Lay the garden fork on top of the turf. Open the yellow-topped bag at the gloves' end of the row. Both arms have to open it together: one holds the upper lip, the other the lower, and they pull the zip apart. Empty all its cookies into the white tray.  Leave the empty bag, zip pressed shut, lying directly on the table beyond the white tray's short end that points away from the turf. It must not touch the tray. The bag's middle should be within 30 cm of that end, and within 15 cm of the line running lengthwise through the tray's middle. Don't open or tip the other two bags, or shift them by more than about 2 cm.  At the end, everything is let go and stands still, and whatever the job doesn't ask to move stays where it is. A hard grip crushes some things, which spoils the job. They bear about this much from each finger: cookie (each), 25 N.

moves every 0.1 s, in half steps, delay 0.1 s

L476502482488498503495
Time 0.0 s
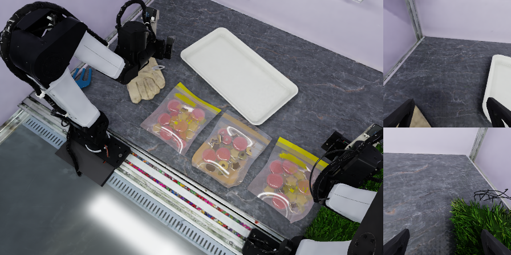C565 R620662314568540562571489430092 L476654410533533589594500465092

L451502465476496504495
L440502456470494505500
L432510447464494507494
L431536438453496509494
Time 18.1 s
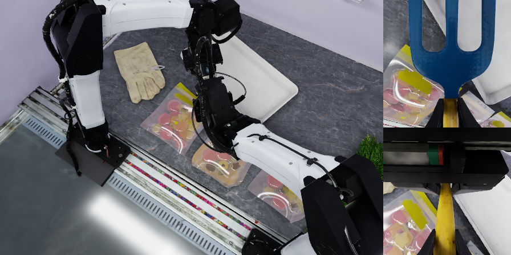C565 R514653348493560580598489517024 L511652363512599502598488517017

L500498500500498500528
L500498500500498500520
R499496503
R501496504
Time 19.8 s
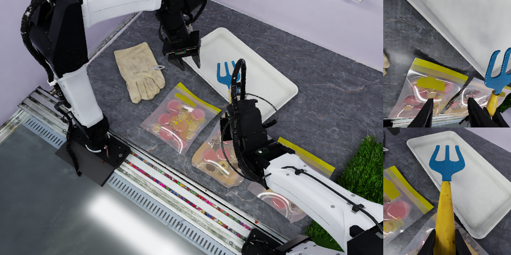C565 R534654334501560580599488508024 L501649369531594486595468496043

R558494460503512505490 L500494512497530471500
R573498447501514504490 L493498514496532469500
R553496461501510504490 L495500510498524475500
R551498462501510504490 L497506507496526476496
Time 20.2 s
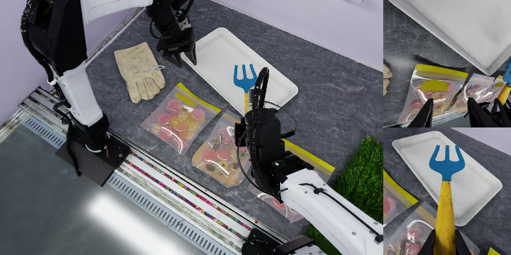C565 R544652329507558581599489500024 L499649372539590481590458487043

R556506454499510506490 L497510507495530474500
R573512443496514505490 L492514513494532473500
R551506454498510504490 L495514510493524478500
R545506456498508504490 L494512506493526478500
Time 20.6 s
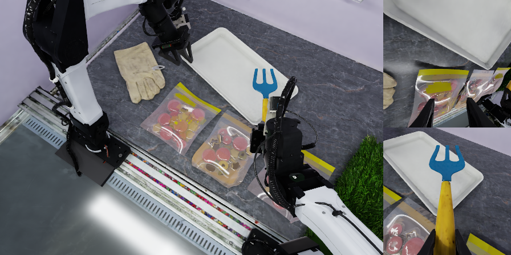C565 R554651323513556581599491490024 L497650375545586476584450479040

R548514449495508503490 L493508504492528474500
R564516437495512503490 L488508510491530472500
R545514452495506503490 L494504509494524476500
R539516450495504503490 L497500509495526474500
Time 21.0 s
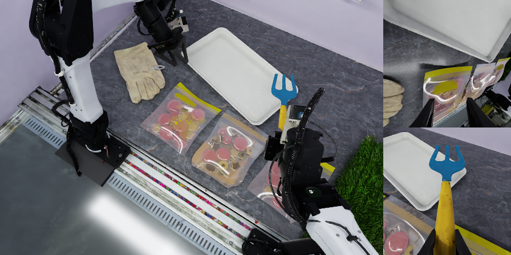C565 R564650317519555581598492482024 L493653377549581468577443473040

R542520447493506504490 L497500507494528473500
R556520435495510503490 L493502514492530469500
R557518430496512505490 L489510512491530468500
R551520428494510506490 L490512507491530468500
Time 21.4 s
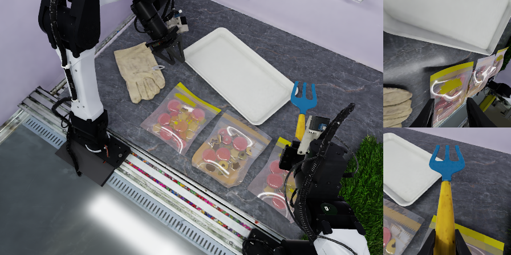C565 R574650310526554580596493473024 L491655380552576460568435466040

R546526427493508507490 L492510503491530468500
R541528428493506507490 L498512501490530466495
R536532427493506507490 L502516499490530466495
R531532427494504509490 L502520496490528466500
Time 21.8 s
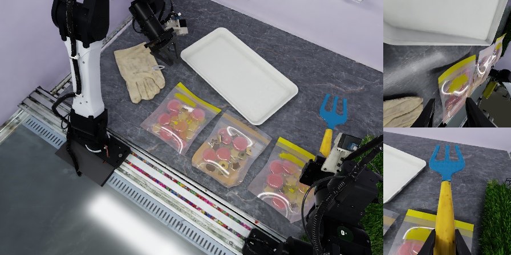C565 R587649299537553576591495460024 L489659381553568450555427459037

R525532429494502509490 L506526491488528467500
R522530431495500510490 L508528490488526467500
R517530434495498510490 L511530491487526465500
R496526462498490511490 L508516490490518473500
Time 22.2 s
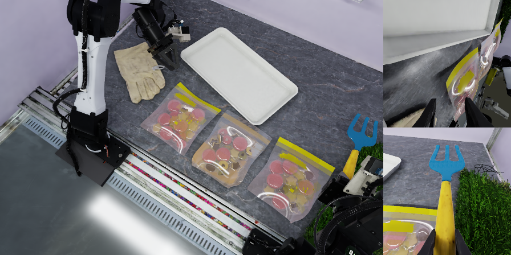C565 R598650285547554570585495447024 L489666381552560440540420455036

R494520468501488509490 L507500493491508479500
R500514467504488507490 L507486493493502486500
R516512451504496507490 L507484496492498488500
R505508468504492507490 L507486496492498491500
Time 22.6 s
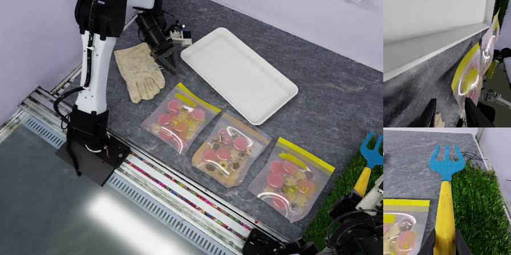C565 R604653275551557565581496441024 L489669380552556436532417453036

R496498486508486505490 L508486497492496491500
R496486493511484498490 L506488498493496493500
R502480489511490498490 L503494498492498495500
R502482492511492498490
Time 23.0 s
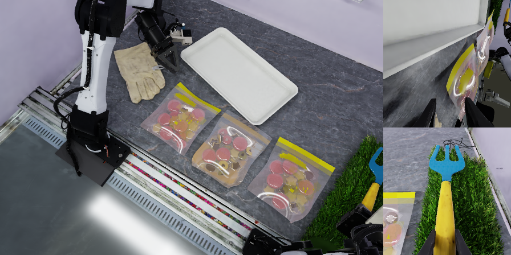C565 R607655268551559563578498438024 L490667380554553435529415455036

R497484499511490498490
R497484502511490498490
R495486503509492499490
R498484504509492499490
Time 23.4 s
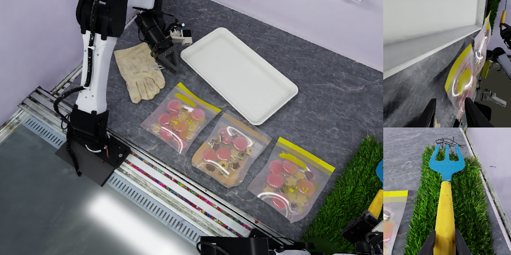C565 R610656264552559562577499437024 L490667380555551434528414457036

R497482502509494499490
R498484501510494501490
R494484506510492501490
R492484513510492501490
